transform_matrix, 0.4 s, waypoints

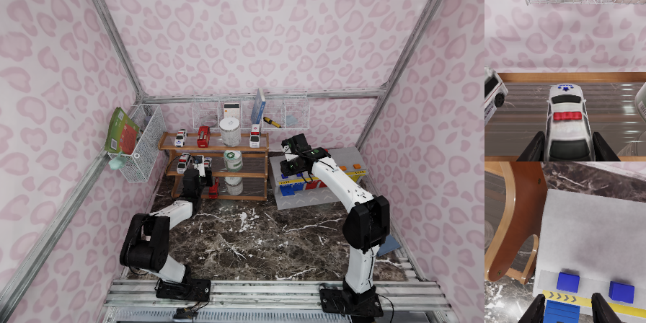R 456 -95 196, 50 22 -84, 37 -93 -2, 39. L 455 282 182, 96 0 -29, 0 -100 0, 39. Camera -133 25 898, 66 9 -74, 8 -100 -5
right matrix: 0.784 0.372 0.497 0.456 0.303 -0.928 0.217 -0.095 0.542 -0.020 -0.840 0.196; gripper: 0.039
left matrix: 0.285 -0.001 0.958 0.455 0.003 -1.000 -0.002 0.282 0.958 0.003 -0.285 0.182; gripper: 0.039

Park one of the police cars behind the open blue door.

right matrix: 0.827 0.185 0.531 0.464 0.052 -0.965 0.255 -0.120 0.559 -0.184 -0.808 0.197; gripper: 0.048
left matrix: 0.358 0.020 0.934 0.389 0.004 -1.000 0.020 0.286 0.934 -0.003 -0.358 0.176; gripper: 0.000
